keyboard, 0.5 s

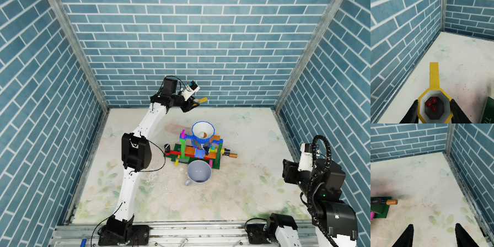R 401 612 317, 16 52 84, 98 0 -19, 52. L 58 663 692, 79 46 41, 44 4 -90, 40. Camera 903, 1 77 64, 100 -1 0

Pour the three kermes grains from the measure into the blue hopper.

L> a4 r66 s59 q2 j1 x14
